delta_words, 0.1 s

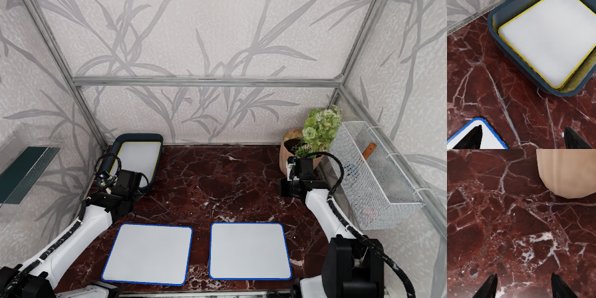R 271 746 500, 0 82 58, 100 0 1, 49. L -348 721 437, -38 72 59, 70 -20 69, 69. Camera 888, 2 73 69, 100 -2 0

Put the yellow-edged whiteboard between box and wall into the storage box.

R right 0 open 1 L up 5 away 3 tipaway 1 open 1
